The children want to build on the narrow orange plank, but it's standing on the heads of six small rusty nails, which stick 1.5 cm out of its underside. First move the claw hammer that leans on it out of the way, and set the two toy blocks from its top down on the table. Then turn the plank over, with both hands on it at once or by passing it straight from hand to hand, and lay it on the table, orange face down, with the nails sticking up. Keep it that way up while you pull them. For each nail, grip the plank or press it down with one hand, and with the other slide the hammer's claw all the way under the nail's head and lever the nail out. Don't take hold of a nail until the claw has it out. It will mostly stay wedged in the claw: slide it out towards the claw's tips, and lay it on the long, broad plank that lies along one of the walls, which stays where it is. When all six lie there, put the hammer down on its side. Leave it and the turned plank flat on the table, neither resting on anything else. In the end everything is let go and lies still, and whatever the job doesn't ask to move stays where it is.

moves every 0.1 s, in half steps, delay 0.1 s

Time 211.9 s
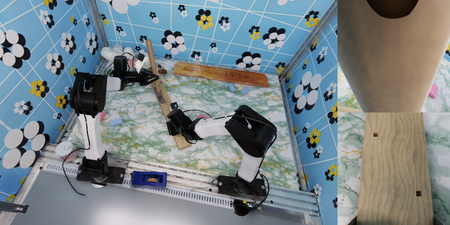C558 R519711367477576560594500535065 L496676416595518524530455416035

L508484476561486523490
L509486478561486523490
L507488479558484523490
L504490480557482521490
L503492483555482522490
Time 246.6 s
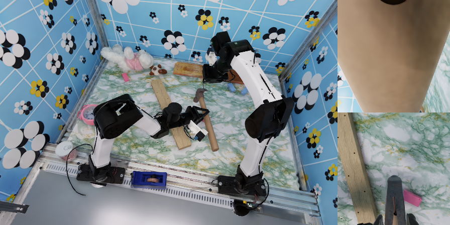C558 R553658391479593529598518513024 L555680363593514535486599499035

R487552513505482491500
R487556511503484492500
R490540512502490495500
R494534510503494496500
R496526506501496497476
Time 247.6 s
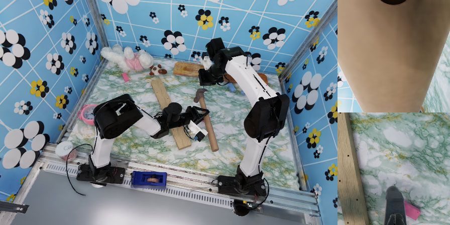C558 R551667395481593531597514520001 L555680363593514534486599499035

R499506494509498500500
R502496490519502502500 L500494500
R503484487529504505500 L500488500
R502468486535504507500 L501480502505500493490
R502464486537506506500 L500478504505498491490
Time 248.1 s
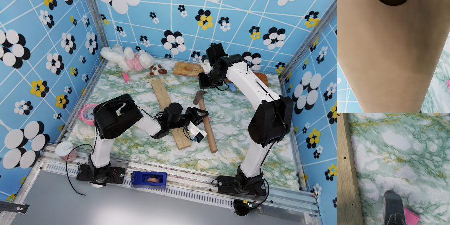C558 R551669394481590539597512522001 L555683362593518532482598496035

R500464487538506508500 L500480504505498491490
R499464485536508509500 L499484507504496494490
R500466482534508510500 L498486505502496495490
R500462473524506508500 L499490507
R502460463514504506500 L497492508
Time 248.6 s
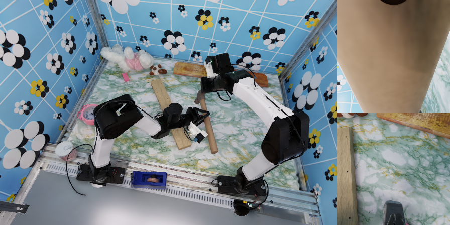C558 R552665392480578559597509521001 L556680361594515531485599499035

R505458455505502506500 L495496509
R506460445 L495504509
R509468460 L498508501
R508480471 L503508492
R506492481 L505508488498506501490
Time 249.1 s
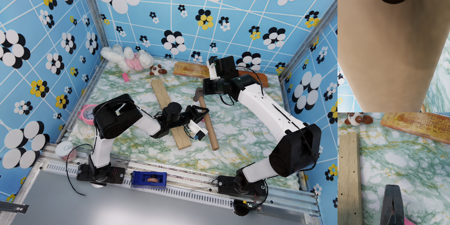C558 R553659387479574564597509522001 L555679364592513536487599499035

R504494485 L504508489
R505492487 L503508492
R503490487 L503508492
R504490489 L502506495
R503490492 L502506495
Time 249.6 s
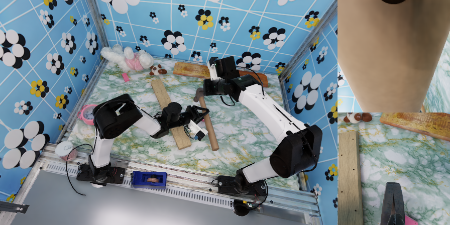C558 R553660385479575563597510521001 L555679363593513535487599499035

R500494496 L501506497
L500506500
L498506501
L498506501
L500506500
L500506500
L500506500
L498506501
L500506500
L500506500
R511502530502502499500 L500506500
R522500558504504498500 L498506501
R530500583505504497500 L498506501
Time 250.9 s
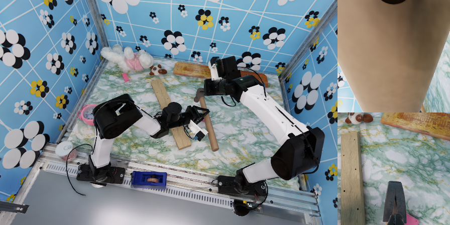C558 R553659385479575562597511520001 L555679363593513534487599499035

R527492581510504497500 L500506500
R526488583514502497500 L500504500
R529492590516504496500 L504500496
R534498604515504495500 L504500496
R527496585514504497500 L503502496
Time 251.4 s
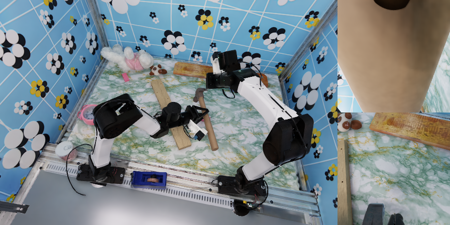C558 R558662397482575563598509517001 L554679364593513535487599498035

R525502581514502497500 L492500497499500507490
R526508583514502497500 L480498501497498513490
R530514597514504497500 L470498503496496520490
R527512582514502497500 L470496503495494518490
R527516581514502497500 L469484504497494517490
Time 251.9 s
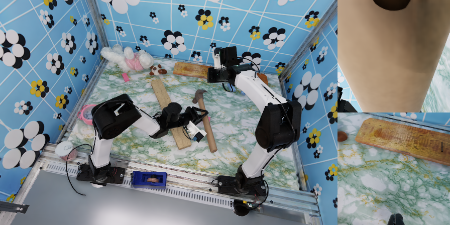C558 R563668411485574566599507514001 L553681362592518534482598498035

R526514583514502497500 L464482509497492517490
R530520597516504496500 L456486511497492521490
R527516581514504497500 L461490512497490517490
R530518579514504497500 L460496513496490520490
R530516583514504497500 L457502512495490522490
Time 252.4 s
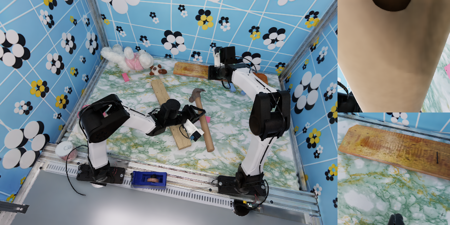C558 R567675422488572568599505512001 L550678362591525534474597497035

R535520599516504496500 L452504511493490526490
R530518579514502497500 L456500511495490521490
R533524575512502496500 L456500511495490521490
R532524578513502496500 L453502510494490523490
R535524594516504496500 L449506510493490526490
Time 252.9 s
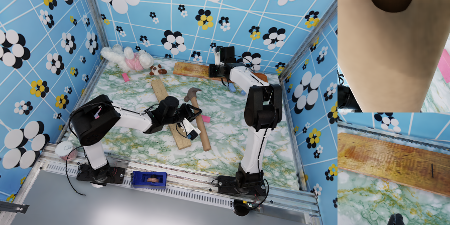C558 R571682434490570571599504510001 L545679363587535536465593495035

R533522575513504498500 L455502509495490522490
R535526574512504496500 L453500510495490522490
R535526579512504496500 L452502511495490525490
R536530591513504496500 L445502511494490528490
R539550583512504496500 L442500513495488529490
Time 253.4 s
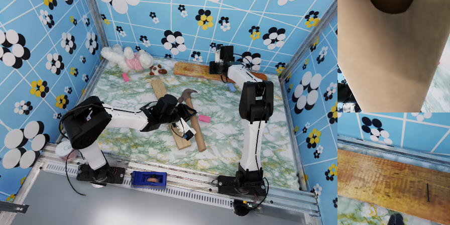C558 R575688447492567574600503508001 L539682363581546537454588491035

R539568570509504496500 L442496513493488530490
R536570558507504496500 L445490511494488528490
R527564545507504496500 L437490513494488532490
R520552535510502497500 L428490513491488536490
R518536527510502497500 L419496511490486543490
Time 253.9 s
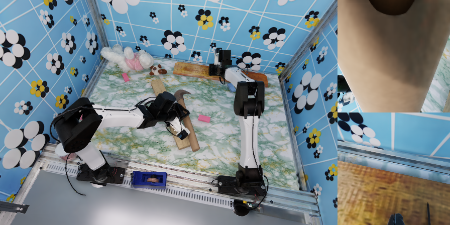C558 R579701456494567574600502506001 L531684363572558538442580487035

R518530522510502497500 L411502509487486546490
R518526518507502496500 L402508504485486550490
R518526513505502497500 L395514501482486554490
R518526509503502496518 L386516499480484559490
R519526506501502497518 L379518495477484561490
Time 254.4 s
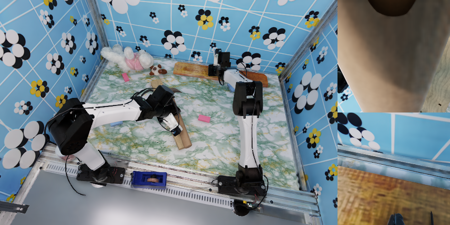C558 R579703459494563577600502506003 L519685367553575539426564478035

R520498504500502496513 L377520490477484561490
R520470504 L375528486475484562490
R517458503 L389532479475488557490
R520438486501502497540 L386550476471488559490
R523422471504502498540 L381564476468486562490
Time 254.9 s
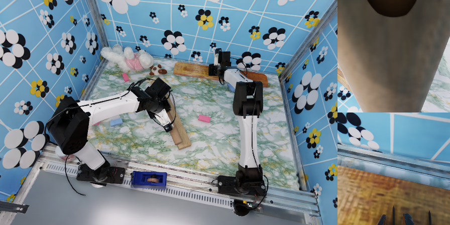C558 R579703459494565576600501506026 L506685370532587537416545469035

R524422468504502498540 L389562475470488557490
R524406468506502499531 L386566472468488558490
R523404471508502498522 L389562470470488557490
R520420463505500497507 L392560471471488554490
R517436471 L399550467473490549490
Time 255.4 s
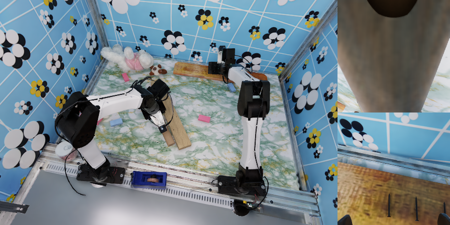C558 R581693453495565576600501505087 L496695371514594531411525462035

R516442474 L413530465477492543490
R517446476 L424518459478496537490
R516448474 L429516457477496534490
R514446479 L431516456477496534490
R513446482 L431516456477496534490
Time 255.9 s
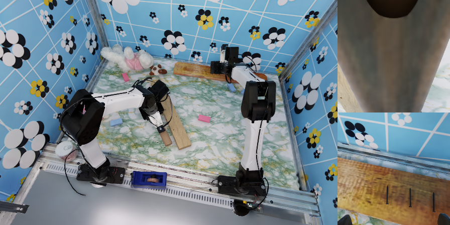C558 R583688448496565576600500505087 L493698372508595530411520460035

R512452483 L431516456477496534490
R513456482 L434514457478496531490
R513456482 L440512456478496529490
R514456484 L449510456480498523490
R512458488 L459510458480500519490
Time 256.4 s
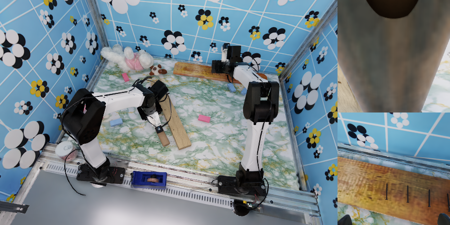C558 R583685446496565576600500505087 L490699372502596528410514458035

R510462493 L464510460481500516490
R510468493 L469508464483500515490
R508470494 L474506470486500512490
R508470494 L480504477489500510490
R509468496 L487504482492500506490
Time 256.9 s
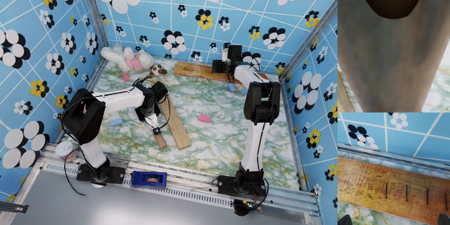C558 R584683445496565576600500505087 L486700368496597523410506457035

R509470496 L492502488
R506478499 L497502495
R502492499
hold
R498504501
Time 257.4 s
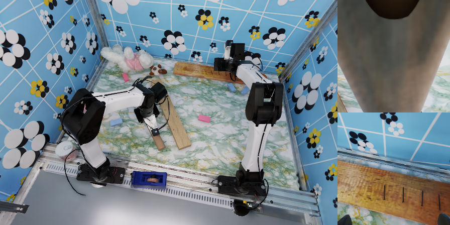C558 R585679444496563578600500505087 L484700367493598520410502457035

R498504501
R498504501
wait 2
L500530500
L500560500
L500568500
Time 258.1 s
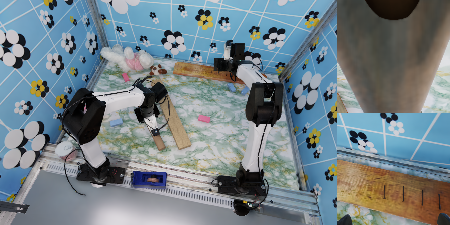C558 R585679444496563577600500505087 L485701367493598520410503457035

L495568494
L495550494
L499538498
L499528498
L495522494
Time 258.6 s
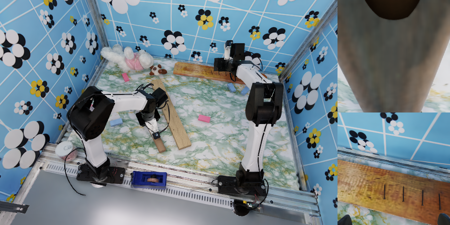C558 R585679444496563577600500505087 L485710368494598520410503457035

L490518489498500501528
L489516487498500501528
L488516486496500502522
L486516480493500504500
L484518477491500504500
